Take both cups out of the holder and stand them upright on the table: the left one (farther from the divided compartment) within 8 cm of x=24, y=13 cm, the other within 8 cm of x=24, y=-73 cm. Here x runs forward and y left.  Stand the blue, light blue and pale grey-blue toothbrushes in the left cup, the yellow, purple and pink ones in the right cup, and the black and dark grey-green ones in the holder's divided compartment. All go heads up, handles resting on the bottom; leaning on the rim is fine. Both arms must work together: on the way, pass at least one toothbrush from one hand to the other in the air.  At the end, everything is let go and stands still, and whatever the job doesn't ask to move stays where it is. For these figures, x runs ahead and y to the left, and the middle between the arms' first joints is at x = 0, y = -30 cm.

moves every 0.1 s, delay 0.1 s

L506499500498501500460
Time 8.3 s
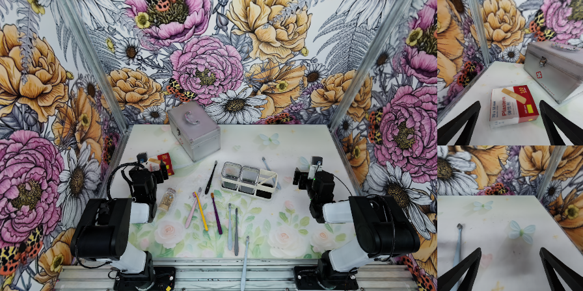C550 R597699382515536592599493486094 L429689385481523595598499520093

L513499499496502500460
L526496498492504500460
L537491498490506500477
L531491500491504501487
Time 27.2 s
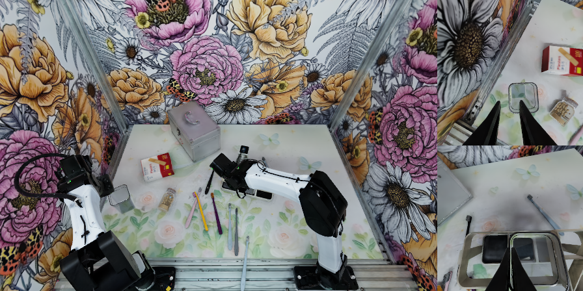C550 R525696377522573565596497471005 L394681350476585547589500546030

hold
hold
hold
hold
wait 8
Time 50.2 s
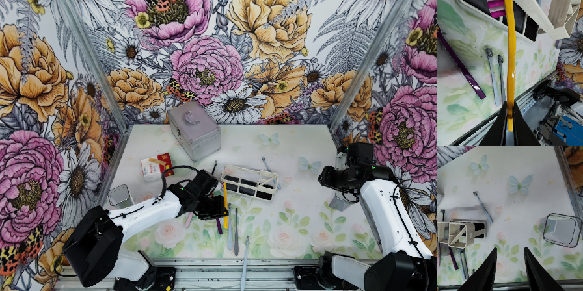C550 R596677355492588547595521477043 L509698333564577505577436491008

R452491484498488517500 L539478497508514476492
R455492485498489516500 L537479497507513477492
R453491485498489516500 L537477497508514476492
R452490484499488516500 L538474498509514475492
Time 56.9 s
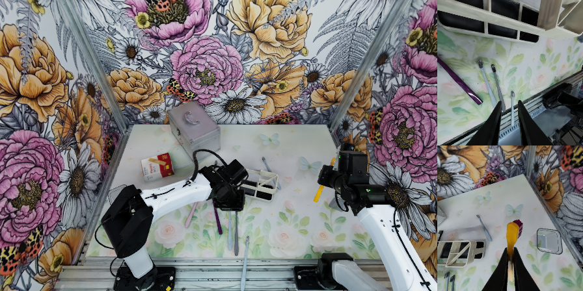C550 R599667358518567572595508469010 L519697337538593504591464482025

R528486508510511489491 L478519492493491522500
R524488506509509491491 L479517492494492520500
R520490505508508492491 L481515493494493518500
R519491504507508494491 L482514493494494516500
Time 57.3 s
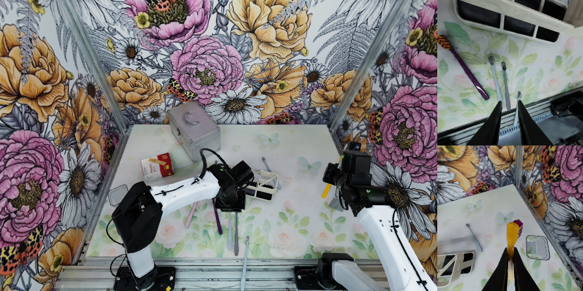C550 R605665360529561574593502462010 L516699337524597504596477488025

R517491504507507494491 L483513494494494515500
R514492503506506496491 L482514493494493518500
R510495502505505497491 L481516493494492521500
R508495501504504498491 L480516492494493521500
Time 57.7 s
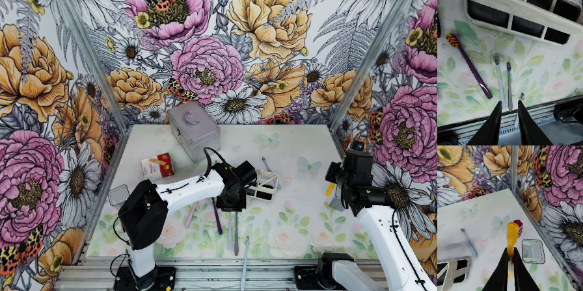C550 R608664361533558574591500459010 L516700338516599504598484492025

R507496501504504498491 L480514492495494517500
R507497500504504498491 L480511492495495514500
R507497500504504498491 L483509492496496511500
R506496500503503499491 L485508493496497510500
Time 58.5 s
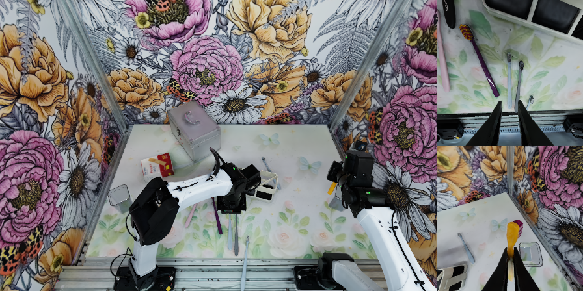C550 R610662361537554575590499456010 L512703336501600500600499497025

R499502500 L498500498
R499503500
R499502500
hold
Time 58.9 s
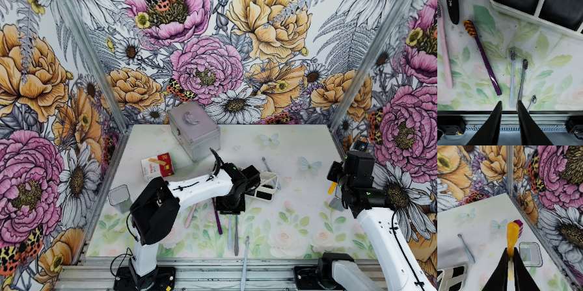C550 R611662361537554575590499456010 L511703336499600499600501498025

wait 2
R504501501 L501504500
R509501501501500501491 L501507500
R523500503503500502491 L502516501500501499500
R532500506505498503491 L502525500
R537498508506496503491 L502533499500502500500
R535497512507493503491 L502535500
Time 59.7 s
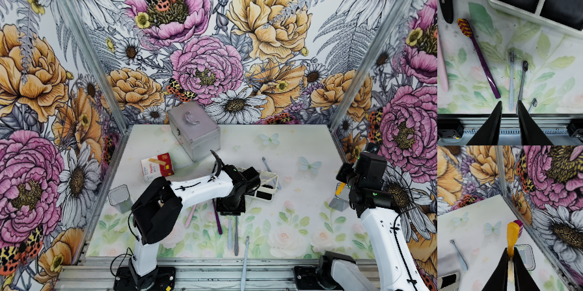C550 R621663360542553574586502450010 L511707336499600499600501498025

R523497513507491502491 L504529501
R518501513507491502491 L503526502501502498500
R516505511507491501491 L503525502501502498500
R510516509506492501491 L502523501
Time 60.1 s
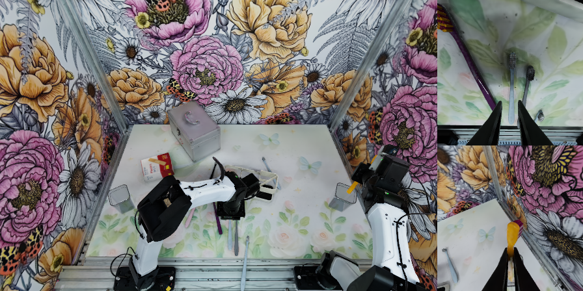C550 R633664361540551576586507450010 L511716336498600499600502497025

R505523506505493500491 L501521501
R498528504504493500491 L501514500
R497528504504494499491 L500509500
R500527503504496498491 L499506499
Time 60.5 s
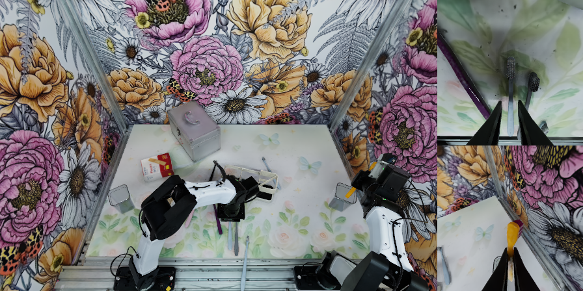C550 R635675360537551578587510452010 L512721336499600499600501497025

R501524503504496498491 L498505498
R502516503505497497491 L497505498
R502510504505497497491 L497505498
R501507505505497497491 L498504498
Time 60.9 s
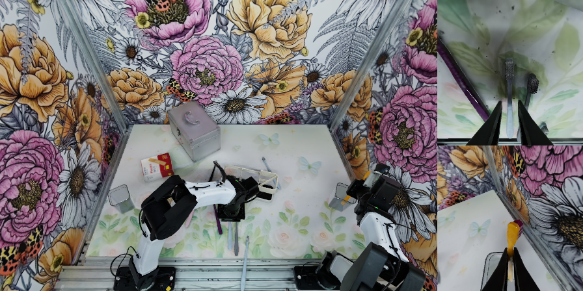C550 R635686359536551578588511453010 L512721336499600500600501497025

R501506505504497498491 L499502499
R501505504503497498491
R500503504503497499491
R499503504502497499491
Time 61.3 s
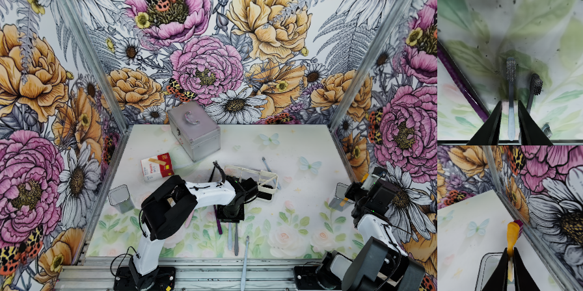C550 R636689359536549579588510453010 L511722336499600499600501496025

R499505504502497499491
R499507503501497499491
R498507503501497500491
R499503503501497500491
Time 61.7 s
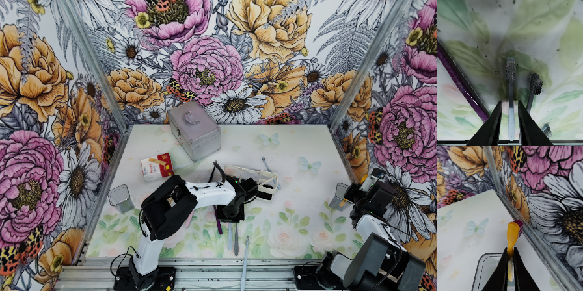C550 R636691359536548580588510454010 L511722336499600499600501495025

R499500503502497499491
R499499502501497499514
R498500502501497500513
R498500502501498500510
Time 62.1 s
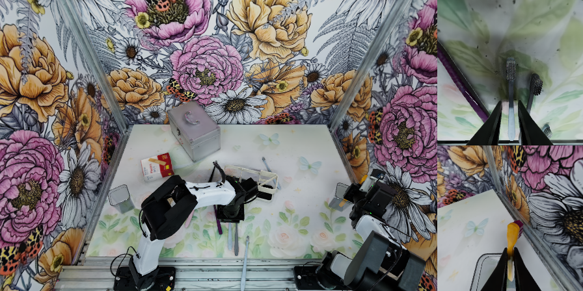C550 R636692359536547580588510454016 L511722336499600499600501495025

R498500502
R498501502
R498502501
R499502500
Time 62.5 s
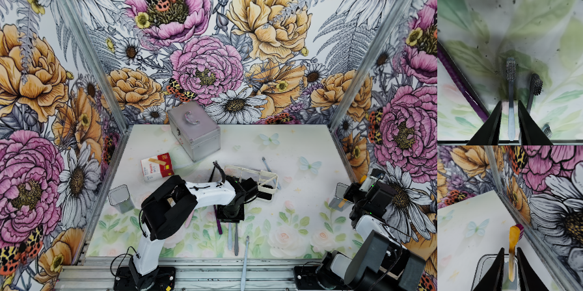C550 R636691360536547581589510455022 L511722336499600499600501495025

hold
hold
hold
R499497497 L501500500500500499475
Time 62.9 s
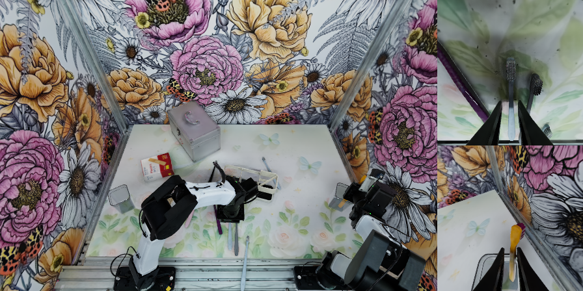C550 R636692360535547581589511456022 L511722336499600499600501495025

R498495494 L502500500500500499475
R494488487 L501500500500500500492
R490483480 L500500500500500500494
R480483476496498501500 L500498499500500500494
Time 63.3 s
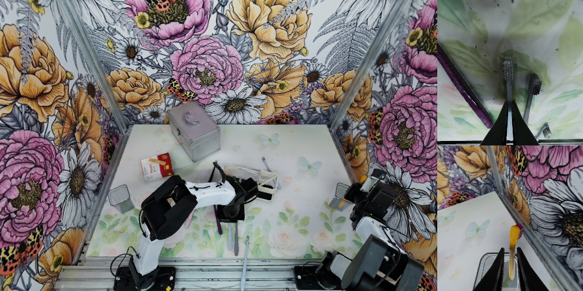C550 R635688358536544582589510456022 L512722336500600499600500495006

R471488476492497503500 L500496499500500500494
R460498482488495504500 L500493497
R454501489485495504500 L500489496
R458505491485496504500 L500487495
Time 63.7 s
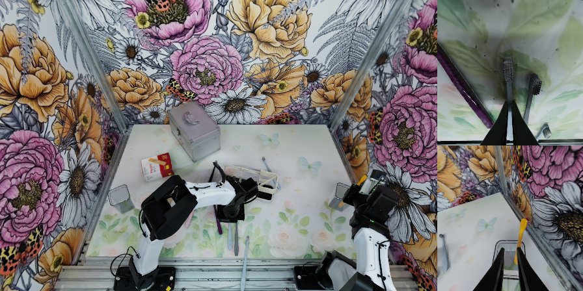C550 R626682353531546583592509461022 L512722336500600499600500495006

R462506490484499503500 L498483495501500500494
R465505489485501502500 L497479497503499499494
R462503491485501501500 L495476498504498499494
R479500491489504500500 L495481499504498500494
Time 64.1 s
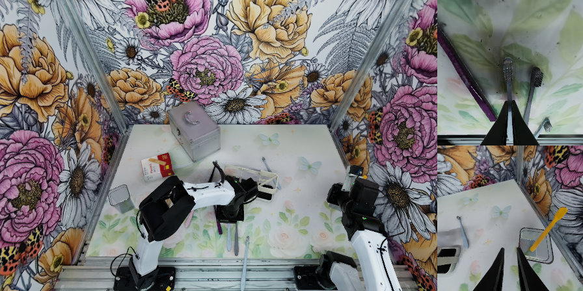C550 R609683354521557579595505471022 L511720334499600499600501495006

R481499491489506500500 L487482502506498501494
R478499491489505499500 L478481505508497503494
R466498494488502499500 L472477508510496503494
R479498493491504499500 L480479510509496502494
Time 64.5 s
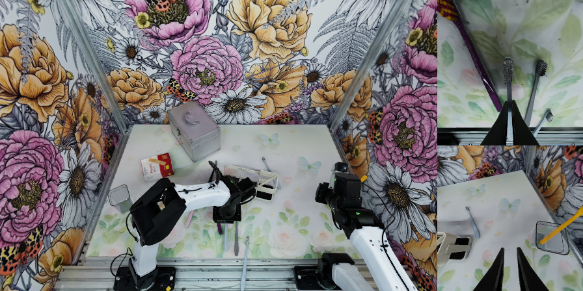C550 R598683353517565574597503475022 L507716333499600502600501496006

R482498492491505499500 L474479515511495502494
R479498492490504499500 L467480517513494503494
R467494495490501499500 L458477519515493504494
R478494495493503498500 L471478518513494503494
